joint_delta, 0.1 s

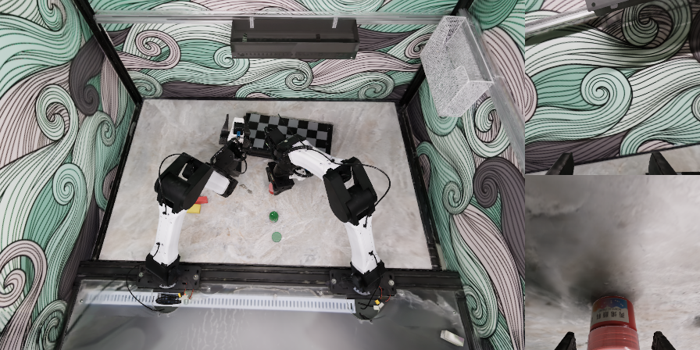R joints 35 124 91 -55 -16 106, 318 -25 35, -11 26 -96, -94 -34 1, 52. L joints -28 128 57 87 -28 23, 501 111 185, 97 -1 24, 5 -97 -24, 51. Camera -140 -16 995, 46 3 -89, 3 -100 -2

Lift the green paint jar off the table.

R498497509486498498501 L500500500500500500501
